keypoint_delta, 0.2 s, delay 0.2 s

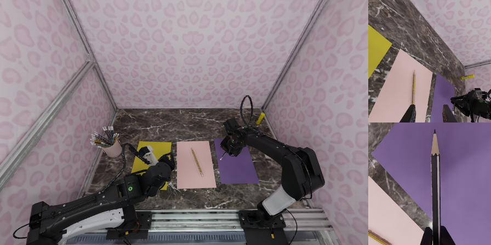R 249 761 438, -4 97 23, 76 18 -62, 6. L -62 622 326, 27 40 88, 61 -77 17, 29. Camera 847, 1 76 65, 100 -1 0

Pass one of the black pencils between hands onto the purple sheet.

R536554492556498505550489513 L500499500502496500496503499
